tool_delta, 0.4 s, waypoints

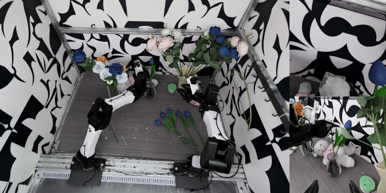R 213 705 545, -69 19 69, 71 1 71, 38. L -24 729 737, -5 4 100, 97 -25 6, 23. Camera 997, 0 83 57, 100 0 0

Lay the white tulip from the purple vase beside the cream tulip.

R500500500500501499501 L590510482500511501497
